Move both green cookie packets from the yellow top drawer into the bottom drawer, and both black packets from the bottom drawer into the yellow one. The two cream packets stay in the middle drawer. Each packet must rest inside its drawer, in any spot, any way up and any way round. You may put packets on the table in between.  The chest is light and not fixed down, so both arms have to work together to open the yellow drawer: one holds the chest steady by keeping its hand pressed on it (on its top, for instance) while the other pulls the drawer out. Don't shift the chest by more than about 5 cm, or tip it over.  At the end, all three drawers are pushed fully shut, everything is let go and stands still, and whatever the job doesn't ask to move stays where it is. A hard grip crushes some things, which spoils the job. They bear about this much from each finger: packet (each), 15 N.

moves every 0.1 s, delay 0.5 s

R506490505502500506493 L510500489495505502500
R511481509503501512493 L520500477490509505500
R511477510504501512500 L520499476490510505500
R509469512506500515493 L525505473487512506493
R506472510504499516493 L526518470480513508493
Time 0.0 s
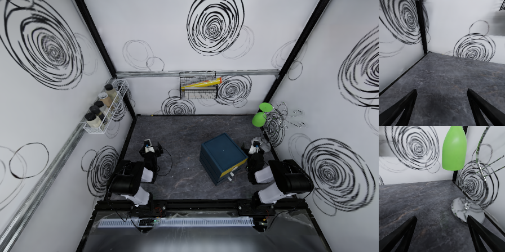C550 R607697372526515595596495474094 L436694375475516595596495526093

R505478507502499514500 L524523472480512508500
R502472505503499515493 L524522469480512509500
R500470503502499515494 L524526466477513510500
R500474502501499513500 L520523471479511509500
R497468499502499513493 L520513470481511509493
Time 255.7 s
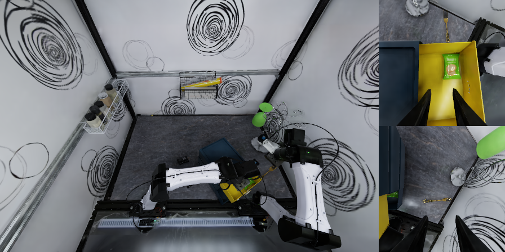C550 R610661334512588547576462553052 L567674308546586522547497412041

L499502497
L499502497
L499502497
L499502497
L499502497
L499502497
L499502497
L499502497
L498500494498503502500
L497499490498505503500
L492498487498505502500
L488498485498505502500
L483498483498504502500
L480492483498503500500
L481485486498502498500
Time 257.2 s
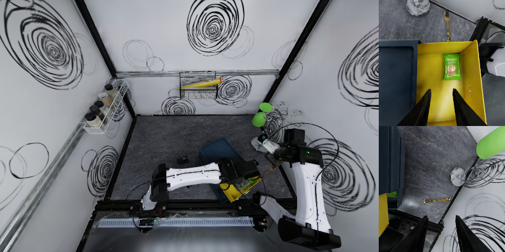C550 R610661334512588547576462553052 L567674309545586523548498412041

L484479488499502496500
L490476492499502494500
L494475494499502493500
L497474497498502492500
L499474499498502491500
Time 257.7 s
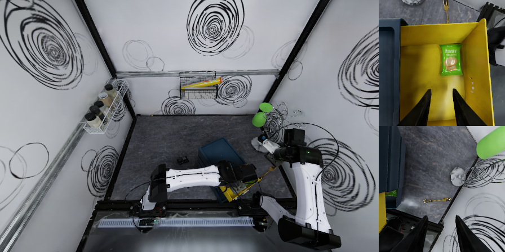C550 R610661334512588547576462553052 L562680306540589521545501411041

L499473501498503491500
L500473502498503491500
L502473502499503491500
L502473502499503491500
L502473502499503490500
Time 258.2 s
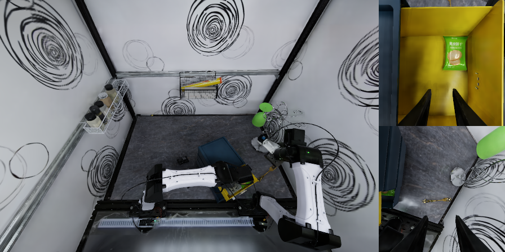C550 R610661334512588547576462553052 L557681306537590522546503411041

L502473503499503490500
L503473503499503490500
L504472503499503490500
L505473502499503490500
L506473501499502489500
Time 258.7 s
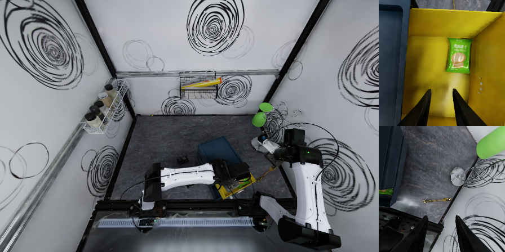C550 R610661334512588547576462553052 L555681309535591522546503411041

L506473499499502489500
L507473498499501489500
L507473498500501489500
L507472498500501489500
L507473498500501490500
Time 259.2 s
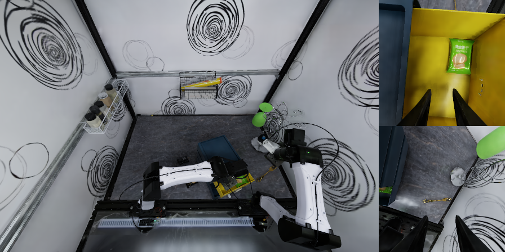C550 R610661334512588547576462553052 L554681310535591520545503411041

L508477498500501491500
L509485496500502493500
L510492494499502496500
L508495494499502497500
L507497494499502498500
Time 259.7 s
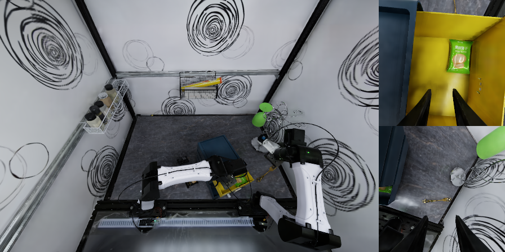C550 R610661334512588547576462553052 L553679311537590520545501411041

L505500494
L503501495
L502502496
L501502497
L501504497
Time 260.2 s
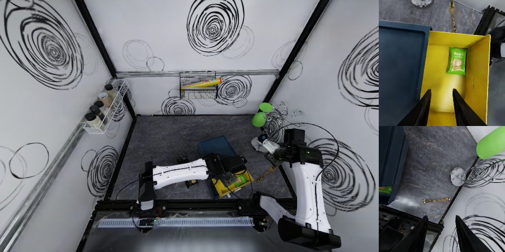C550 R610661334512588547576462553052 L554674312543588521546499411041

L500503498
L500503499
L500503500
L500503500
L500503500
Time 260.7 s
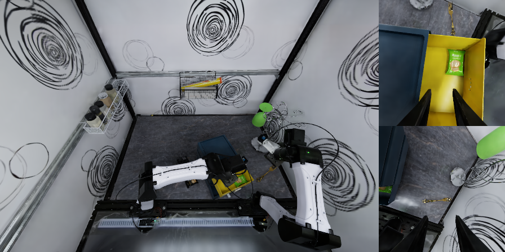C550 R610661334512588547576462553052 L555673312544587521545498411041

L500503500
L500503501
L500503500
hold
hold
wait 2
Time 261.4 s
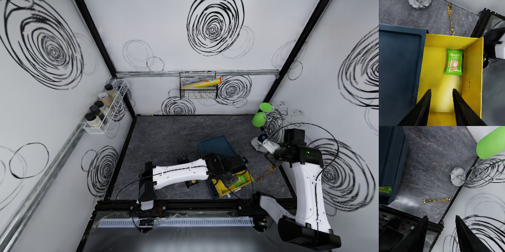C550 R610661334512588547576462553052 L555674311544587520545498411041

R489494509502495503491
R478488518504490506491
R476486519505489507492
R470485522505487510485
R466486523505486511486
R469487520505488510493
R465488519504487511488
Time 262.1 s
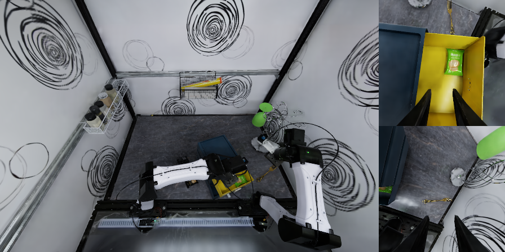C550 R609661335510588547575462554045 L555674311544588520545498411041

R461490519503486513491
R466491517502488511493
R463494516501487512489
R459495515500486513492
R465495512500488512500
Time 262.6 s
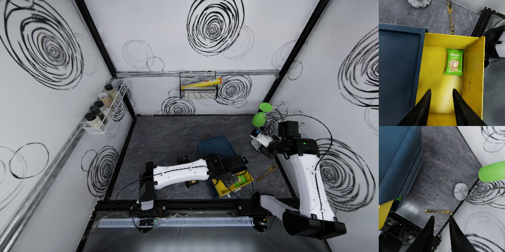C550 R598657343494586550568467565026 L555674311544588520545498411041

R462498512498488513493
R459500510497487513492
R463499508497488511500
R461502507495488512500
R459505505494488513500
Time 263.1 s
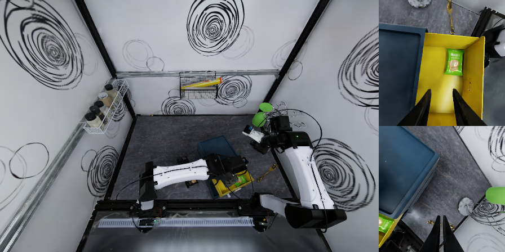C550 R586657349475585546559476577007 L555674311544588520545498411041

R464504503495489511500
R462508501493489511500 L502501498500503500500
R463510499491489511500 L504502496500506500500
R465510498491490510500 L505502495500507500500
R476506498494494508500 L507503493500509500500
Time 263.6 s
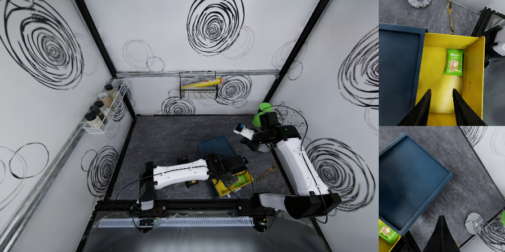C550 R573659352460584536549487586000 L555674311544588520545498411041

R487500498497497506500 L509504492499510500500
R492503498499499505500 L511505493499509500500
R494511497498499504500 L513504495499508500500
R495516497498499503500 L513502497499506499500
R495517496498499503500 L512500498498504499500
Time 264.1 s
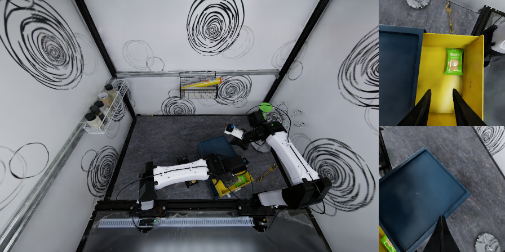C550 R560664353448582522538499593000 L555674311544588520542499409041

R495512497500499503500 L509499498498503499500
R495508496500499503500 L509500499
R496505496500499503500 L508502499498502501500
R496506496 L506502499
R497508495 L504501499
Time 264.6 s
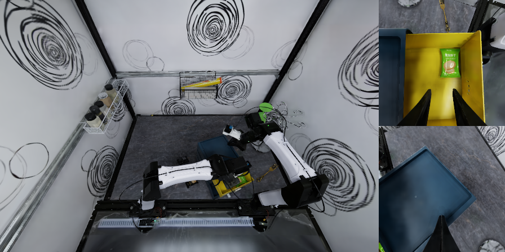C550 R559668353446582520537502593000 L558677309543589516535500406041

R497509495 L500501498
R498511495 L499499498
R499510495 L500499498
R500510494497500500500
R500510494496500500500
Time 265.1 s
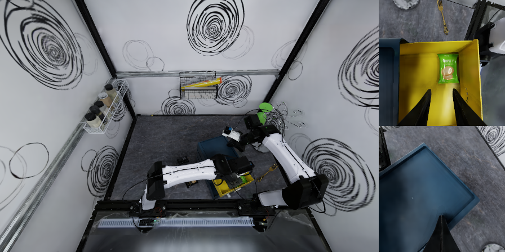C550 R558670354444580521536501593000 L561678310543589515534499406041

R500510494496500500500
R500510494496500500500
R500510494496500500500
R500510494495500499500
R500510494495500499500
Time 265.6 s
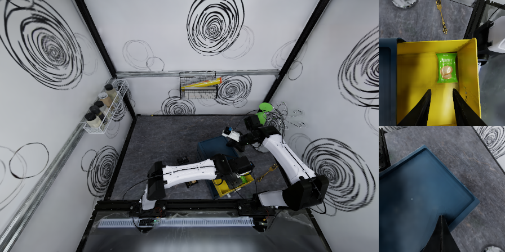C550 R558670354443579522536500593000 L561678309543589513533498406041

R501510494494500499500
R501510494495500499500
R501509495495501498500
R502509495495501498500
R502509495495501498500
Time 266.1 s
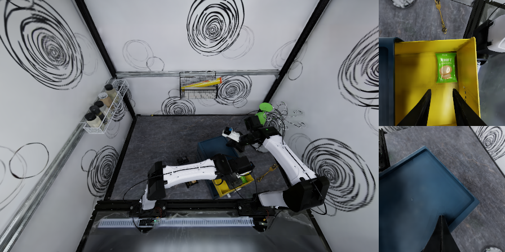C550 R558670354442578523536499593000 L561678309543590513532498405041

R502509495495500498500
R502509495496500498500
R502509495496500498500
R502509495496500498500
R502509495495500497500
